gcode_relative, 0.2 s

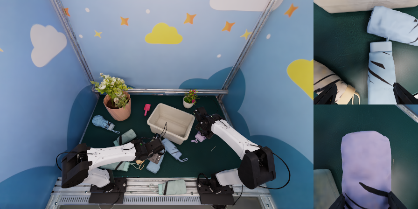R 285 -284 143, 32 -33 -89, -75 -66 -2, 50. L 165 61 92, 38 -17 -91, -47 -88 -3, 87. Camera -140 40 882, 66 -1 -75, 1 -100 1

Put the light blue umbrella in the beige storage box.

T1 G91 G1 X6.7 Y14.7 Z25.9 A0.0 B0.3 C3.1 S8.3
T2 G91 G1 X-5.0 Y-9.3 Z-14.0 A-0.7 B0.0 C-0.2 S93.0
